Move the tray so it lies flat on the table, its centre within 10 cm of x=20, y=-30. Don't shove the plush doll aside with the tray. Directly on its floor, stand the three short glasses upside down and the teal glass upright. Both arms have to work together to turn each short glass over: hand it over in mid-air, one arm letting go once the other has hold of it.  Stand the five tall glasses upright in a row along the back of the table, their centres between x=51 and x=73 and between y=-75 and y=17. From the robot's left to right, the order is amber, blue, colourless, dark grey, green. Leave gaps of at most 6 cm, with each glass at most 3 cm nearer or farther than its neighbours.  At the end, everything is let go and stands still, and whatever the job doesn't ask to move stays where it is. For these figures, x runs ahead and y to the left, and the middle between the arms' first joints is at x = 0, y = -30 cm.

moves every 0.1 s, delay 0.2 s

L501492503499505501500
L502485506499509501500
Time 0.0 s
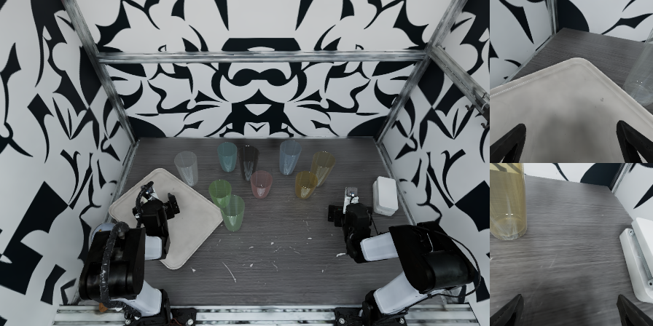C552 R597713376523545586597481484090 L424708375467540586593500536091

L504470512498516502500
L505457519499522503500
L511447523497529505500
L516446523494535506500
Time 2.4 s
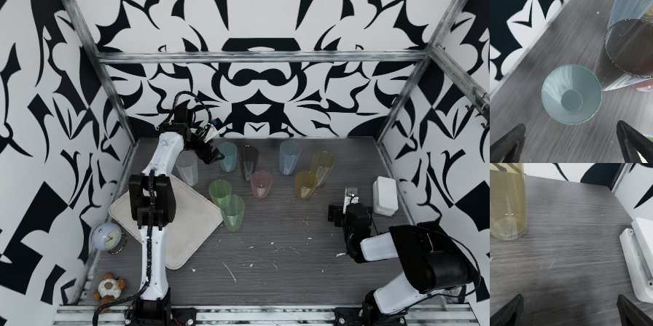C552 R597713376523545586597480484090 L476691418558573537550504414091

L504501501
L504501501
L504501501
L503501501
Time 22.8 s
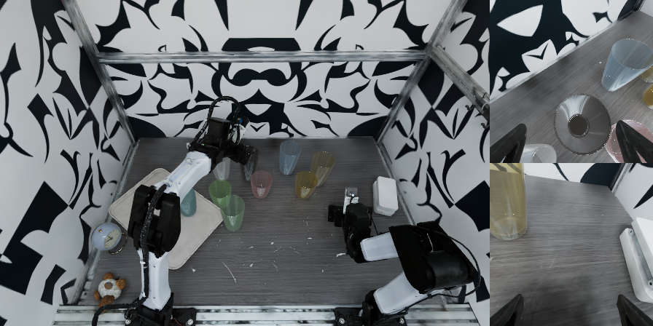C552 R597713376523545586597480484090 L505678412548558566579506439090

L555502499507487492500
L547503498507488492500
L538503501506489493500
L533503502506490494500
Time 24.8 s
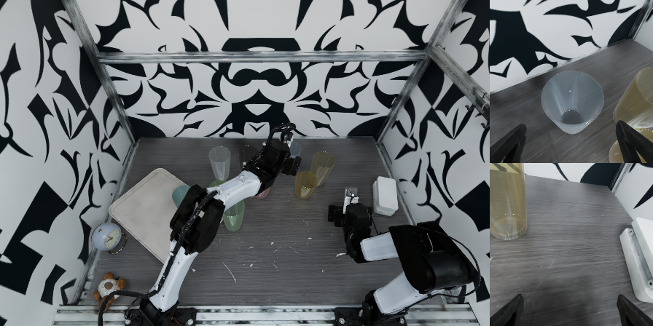C552 R597713376523545586597480484090 L542688411542545579588503452090

L501506502
L503513504
L506520508
L508524512
L509520515
L510514517
L509507518
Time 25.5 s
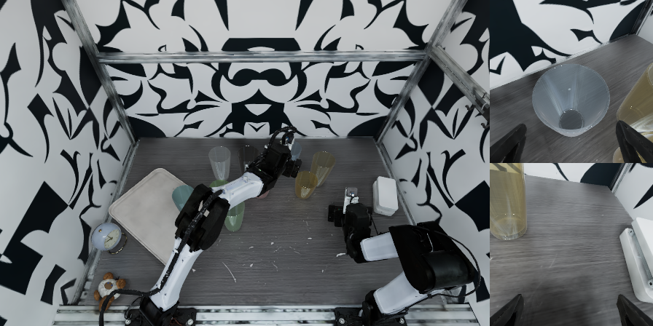C552 R597713376523545586597480484090 L544694413541546579588503452090

L508504518
L506505515
L504508512
L501511509497501502500
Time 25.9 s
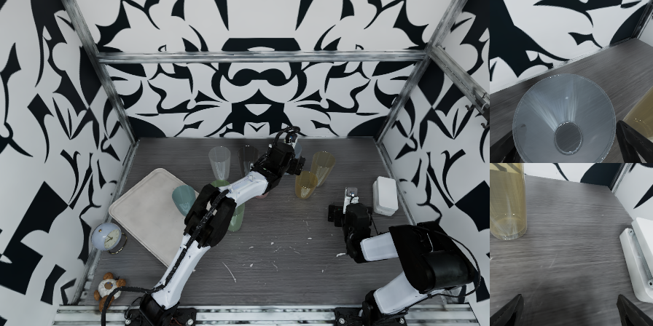C552 R597713376523545586597480484090 L549696418542543580588502452090

L499512507496501502500
L497511504496501503500
L496510502496501503500
L495510501497501502500
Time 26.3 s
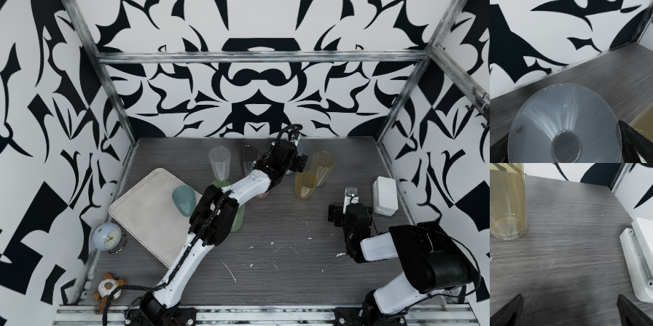C552 R597713376523545586597480484090 L551696421543542580588502452090

L495509501497501502500
L495509501497501502500
L495509501497501502500
L495509501498501502500
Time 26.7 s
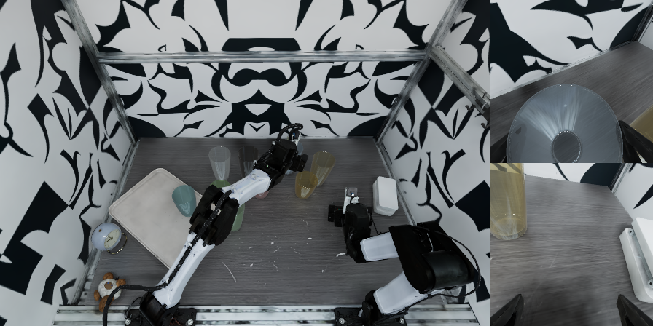C552 R597713376523545586597480484090 L551696422542543580588502452090

L497506500
L500504499
L501504499
L500504499
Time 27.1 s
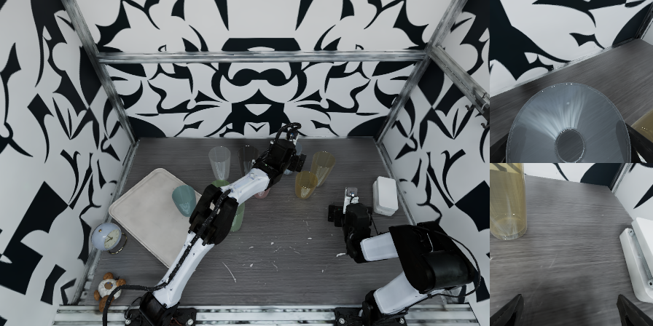C552 R597713376523545586597480484090 L550697422542544579588502452090

L500503499
hold
hold
L500501500500500500467
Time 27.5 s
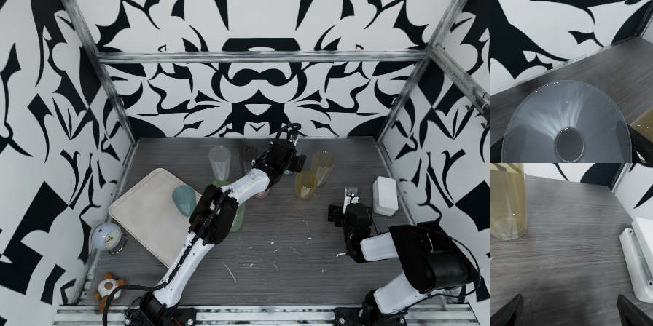C552 R597713376523545586597480484090 L550698422542545579587502452090

L500501500500500500467
L500501500500500500477
L500501500500500500477
L500493500500500500477
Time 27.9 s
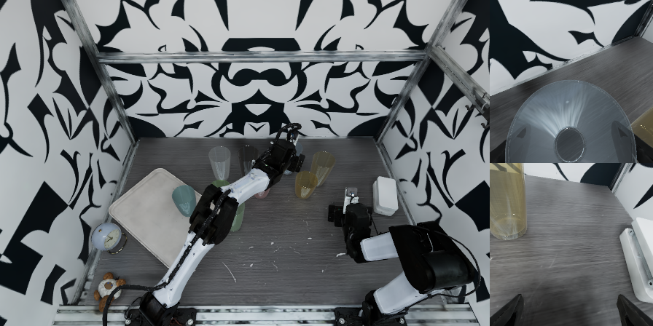C552 R597713376523545586597480484090 L550698422542545579587503452080

L500485500
L499471500
L498456500
L488438506507499501490
L477424511515498502490
L457417518523497506490
L441405523531497507490
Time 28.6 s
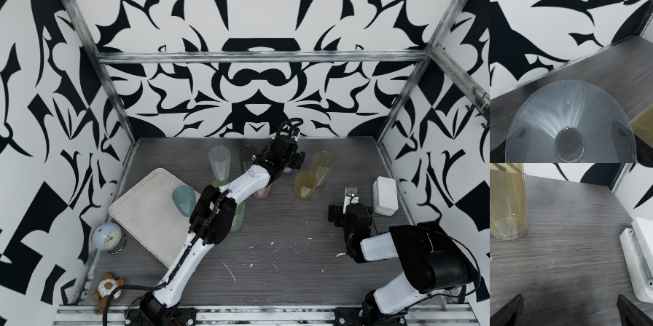C552 R597713376523545586597480484090 L549694422541547578587505451080

L430398527535497507490
L426396527537497506490
L427401522534500505490
L429408515531502505490
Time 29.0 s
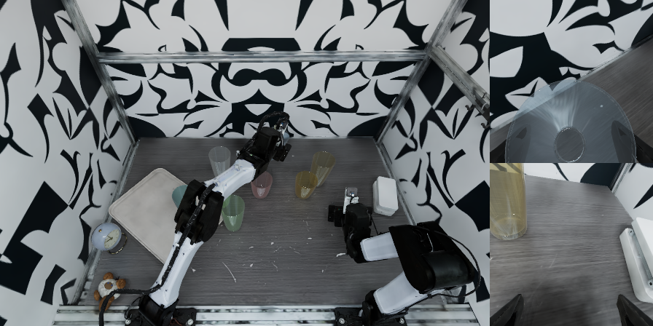C552 R597713376523545586597480484090 L531684429535538586586524454080

L430417507525506504490
L429423502521508503490
L428431494514511501490
L429439487509512500490
